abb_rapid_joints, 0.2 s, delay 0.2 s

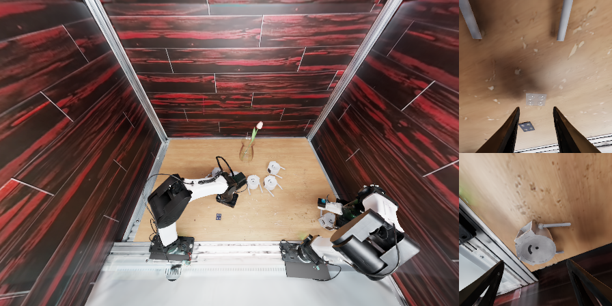R joints -51 80 52 -62 0 -114, 140 -469 84, 0 0 -100, 89 -45 0, 93. L joints -50 107 68 -51 0 -32, 205 56 29, -1 0 -100, -31 -95 0, 51. Camera -58 26 795, 63 4 -78, 5 -100 -1
T_ROB_R: MoveAbsJ [-50.7,80.2,52.0,-62.0,-0.3,-114.0], vmax, fine, tool0;
T_ROB_R: g_MoveTo 93.4;
T_ROB_L: MoveAbsJ [-50.4,106.6,67.6,-51.1,0.3,-32.3], vmax, fine, tool0;
T_ROB_L: g_MoveTo 50.7;

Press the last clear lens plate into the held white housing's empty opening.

T_ROB_R: MoveAbsJ [-52.0,83.2,49.4,-56.3,-0.3,-114.9], vmax, fine, tool0;
T_ROB_R: g_MoveTo 93.9;
T_ROB_L: MoveAbsJ [-50.2,107.6,66.7,-49.3,0.2,-28.5], vmax, fine, tool0;
T_ROB_L: g_MoveTo 51.4;
